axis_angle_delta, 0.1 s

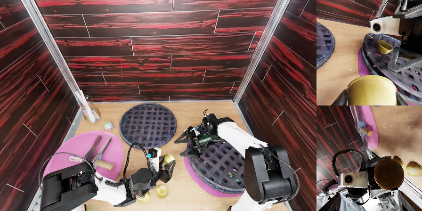R 265 -103 176, -15 92 -35, -33 -38 -86, 77. L 235 -53 120, 73 -66 -17, -56 -72 42, 59. Camera -75 -27 796, 70 3 -71, 2 -100 -3

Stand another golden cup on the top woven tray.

right rotation: 0.99 0.15 -0.05 0.1; gripper: 7.6
left position: 1.6 -0.3 4.2; rotation: -0.91 -0.35 0.22 11.4; gripper: 5.8
